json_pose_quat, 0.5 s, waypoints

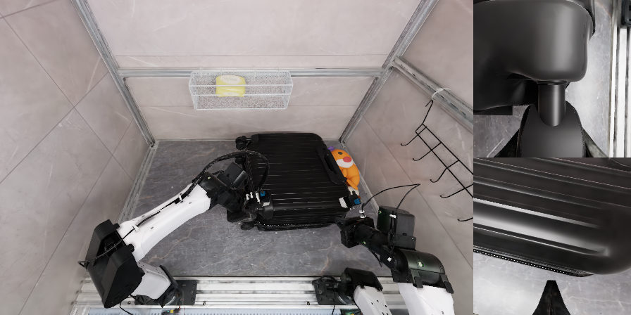R 184 -282 178, 66 21 -72, 29 -96 -2, 0. L 221 28 172, 3 -49 -87, -100 -8 1, 46. Camera -48 63 802, 64 0 -77, 0 -100 0
{"right": {"position": [0.184, -0.282, 0.178], "rotation": [0.061, -0.919, -0.133, -0.367], "gripper": 0.000}, "left": {"position": [0.221, 0.028, 0.172], "rotation": [0.178, 0.711, -0.656, 0.183], "gripper": 0.046}}

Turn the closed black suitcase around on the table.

{"right": {"position": [0.249, -0.285, 0.192], "rotation": [0.049, -0.886, -0.153, -0.434]}, "left": {"position": [0.220, 0.037, 0.159], "rotation": [0.160, 0.756, -0.613, 0.162], "gripper": 0.000}}
